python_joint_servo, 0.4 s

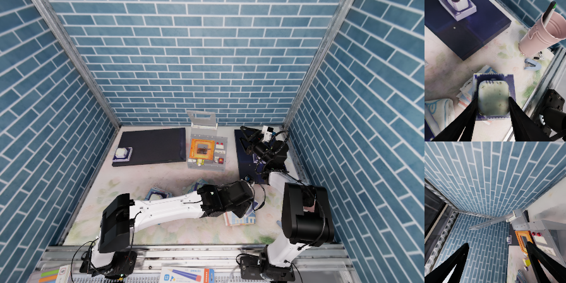R joints -4 101 52 55 -47 83, 472 -218 256, 73 67 7, 19 -10 -98, 93. L joints -70 123 102 -31 -7 -26, 214 -216 127, 33 -53 -78, -69 -70 18, 51. Camera -30 -91 800, 64 1 -77, 3 -100 1
right.servo_j([-0.074, 1.754, 0.905, 0.958, -0.815, 1.441])
right.gripper.move(0.093)
left.servo_j([-1.220, 2.141, 1.784, -0.546, -0.130, -0.455])
left.gripper.move(0.051)

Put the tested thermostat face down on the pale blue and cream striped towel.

right.servo_j([-0.074, 1.754, 0.905, 0.958, -0.815, 1.439])
right.gripper.move(0.094)
left.servo_j([-1.235, 2.251, 1.825, -0.592, -0.222, -0.372])
left.gripper.move(0.010)
